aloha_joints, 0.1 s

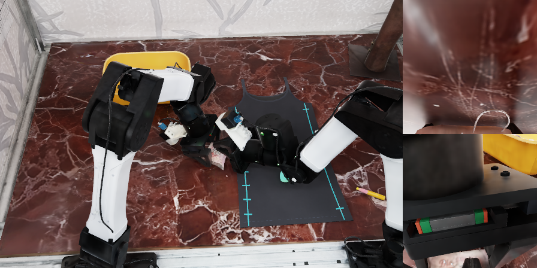R joints 48 114 38 50 -8 -4, 294 53 36, 50 76 -42, 83 -55 -1, 1. L joints -29 115 74 -47 22 -96, 290 72 14, -15 -35 -92, 92 -40 0, 60. Camera -315 130 883, 61 -3 -79, -5 -100 0
[-0.499, 2.002, 1.295, -0.814, 0.389, -1.683, 0.64, 0.837, 1.986, 0.665, 0.871, -0.144, -0.063, 0.01]

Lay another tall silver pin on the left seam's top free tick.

[-0.499, 2.002, 1.295, -0.814, 0.389, -1.683, 0.45, 0.838, 1.838, 0.634, 0.737, -0.135, -0.043, 0.00]
